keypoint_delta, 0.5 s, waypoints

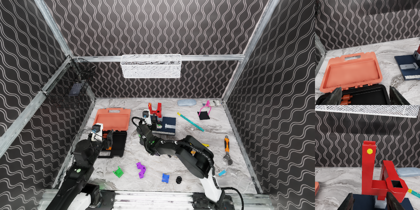R -63 672 501, 11 6 99, 99 -7 -11, 45. L -306 652 383, 12 23 97, 99 9 -14, 68. Camera 870, -2 75 66, 100 3 0

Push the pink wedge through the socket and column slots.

R570471443511517501518516492 L558508516517553462543540493
